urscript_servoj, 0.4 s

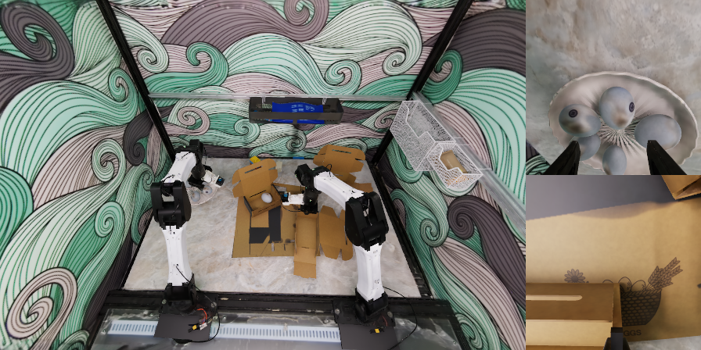R joints 25 123 99 -68 0 -59, 367 -135 55, -2 -1 -100, 99 -11 -2, 6. L joints 5 130 118 -67 0 110, 485 345 87, 18 2 -98, -95 27 -17, 58. Camera -139 30 882, 65 4 -76, 5 -100 -1
servoj([0.4314, 2.1402, 1.7219, -1.1796, -0.0021, -1.0266]) # right
rq_move(239) # right
servoj([0.0886, 2.2736, 2.0536, -1.1697, -0.0074, 1.9267]) # left
rq_move(94) # left

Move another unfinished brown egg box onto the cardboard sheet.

servoj([0.4321, 2.1448, 1.7265, -1.1856, -0.0167, -1.0374]) # right
rq_move(250) # right
